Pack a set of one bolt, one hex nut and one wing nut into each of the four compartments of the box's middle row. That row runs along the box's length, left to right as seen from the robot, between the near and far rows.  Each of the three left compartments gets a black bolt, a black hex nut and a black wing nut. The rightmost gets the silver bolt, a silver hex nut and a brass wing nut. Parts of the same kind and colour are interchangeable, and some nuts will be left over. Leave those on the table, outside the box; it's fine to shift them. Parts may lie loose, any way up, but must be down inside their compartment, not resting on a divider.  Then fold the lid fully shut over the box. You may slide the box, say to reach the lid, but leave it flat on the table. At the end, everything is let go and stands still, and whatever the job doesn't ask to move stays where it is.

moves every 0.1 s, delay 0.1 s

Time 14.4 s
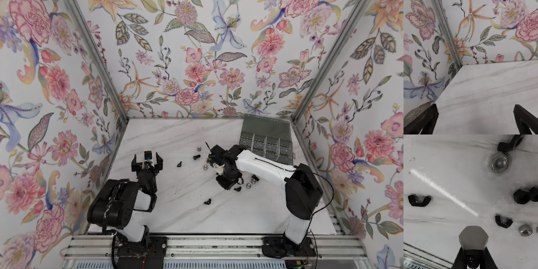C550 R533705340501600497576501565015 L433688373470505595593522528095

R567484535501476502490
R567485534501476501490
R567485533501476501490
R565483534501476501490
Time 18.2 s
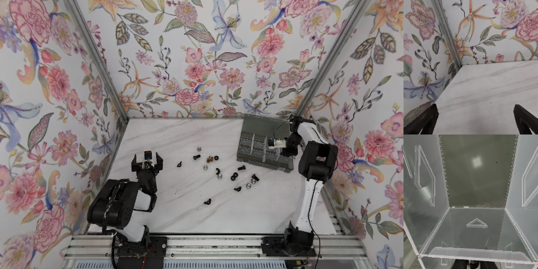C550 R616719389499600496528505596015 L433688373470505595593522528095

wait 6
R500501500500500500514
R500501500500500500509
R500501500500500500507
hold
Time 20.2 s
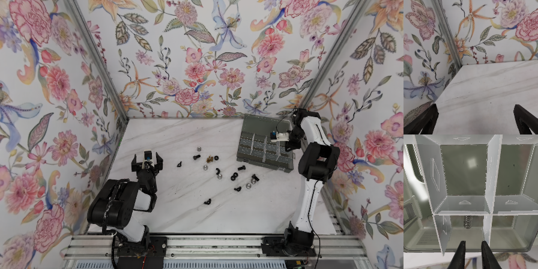C550 R616705393500600501528499596018 L433688373470505595593522528095

R463463482500516504500
R444483480503526506500
R432497484507535507500
R424509490512543508500
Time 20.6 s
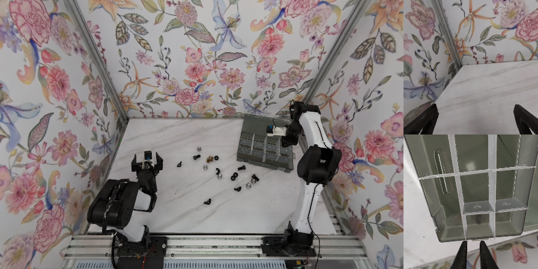C550 R603694387497600503539498592016 L433688373470505595593522528095

R423512502518548508500
R424513509521552508500
R425511513523554508500
R427510515523556508500
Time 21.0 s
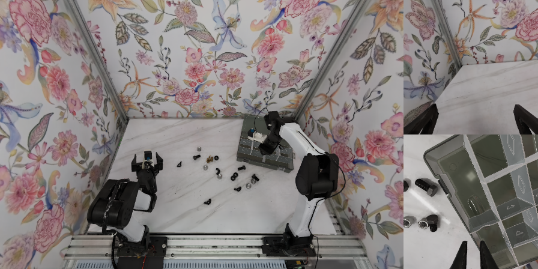C550 R575698380496599513569494572016 L433688373470505595593522528095

R429509514524557508500
R431509513524558508500
R432509511524559508500
R433511511524560508500
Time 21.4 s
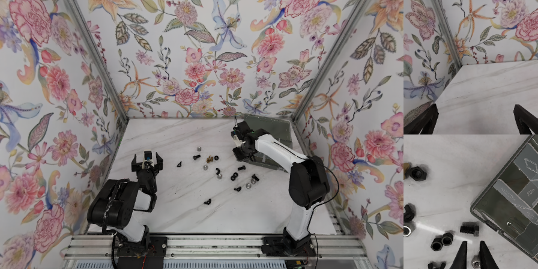C550 R548701378500595531593489535016 L433688373470505595593522528095

R435517511522560508500
R436517510522558507500
R439515507521557506500
R451512504518547504500
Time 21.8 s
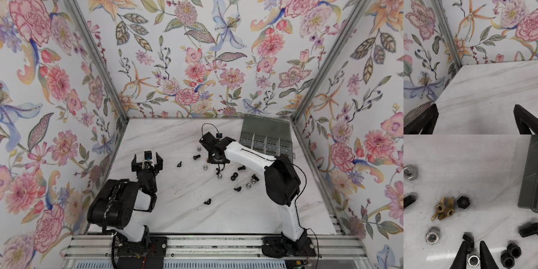C550 R520705378511590543599494488016 L433688373470505595593522528095

R463513501514537501500
R486513499509526497500
R498511501506518494500
R511511503504513493500
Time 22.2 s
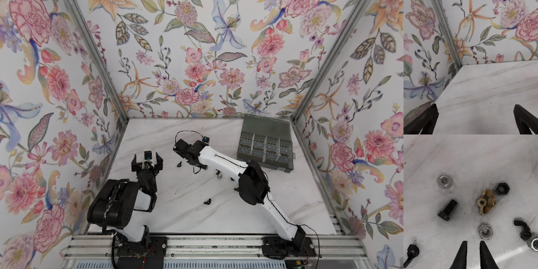C550 R501706377517586548591504460016 L433688373470505595593522528095

R514510505504509493500
R515510505504507493500
R513510507504505493500
R512510508504504494500
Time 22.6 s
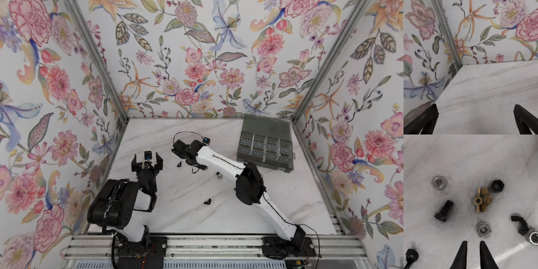C550 R502706376522586547589503454016 L433688373470505595593522528095

R511510508504504494500
R509509507503503495500
R506509505502502495500
R504506503501501497500
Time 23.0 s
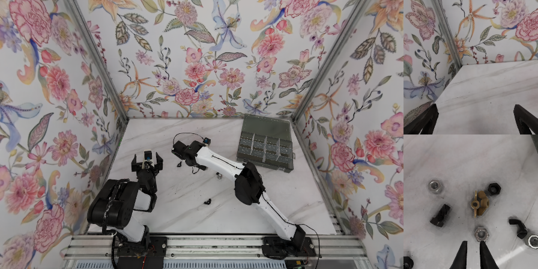C550 R503708377526584548588501452016 L433688373470505595593522528095

R502501502
R501496502
R500496501
R500496501
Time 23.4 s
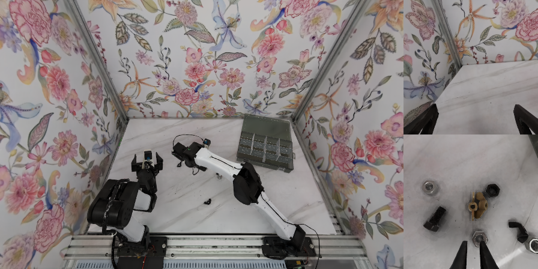C550 R504710378528583549587499451016 L433688373470505595593522528095

R500496501
R500496501
R500496501
R500496500
R499496500
R499497500
R499497500
R500502502502500500500
R501508504504501499500
R503515509506502497500
R505517513509502496500
R504516515508502497500
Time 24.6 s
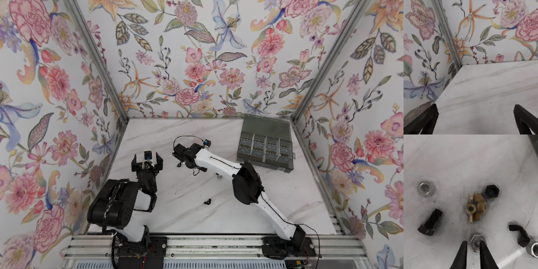C550 R505712379530581550587498451016 L433688373470505595593522528095

R506519513506501498500
R505517513504501499500
R505519512
R502514512
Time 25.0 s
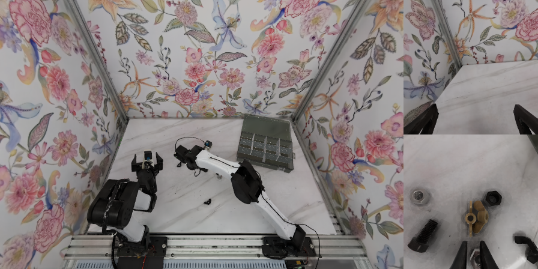C550 R507716382532578553586499449016 L433688373470505595593522528095

R502516510
R502517506
R502516503500499497500
R501515501500499497500
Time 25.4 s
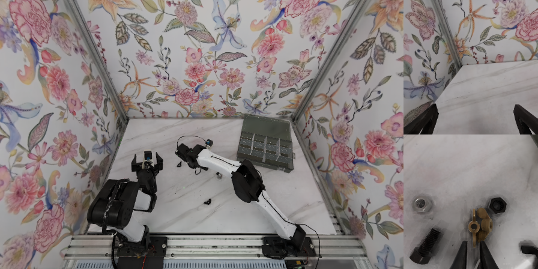C550 R508716385531578555586502449016 L433688373470505595593522528095

R502514501500499497500
R502515500499499497500
R502514500499499497500
R501512500499499497500
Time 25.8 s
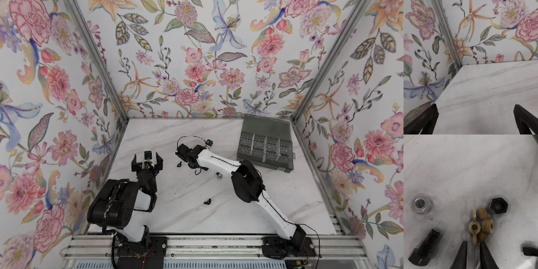C550 R508717385531578555586502449016 L433688373470505595593522528095

R502511500
R502508499
R501503500
hold
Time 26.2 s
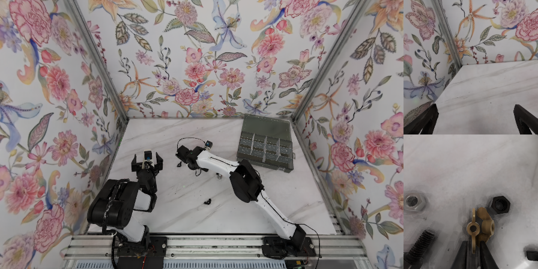C550 R508720385532577554587499450016 L433688373470505595593522528095

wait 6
R499498500
hold
hold
hold
hold
hold
R500500500500500500484
R500500500500500500484
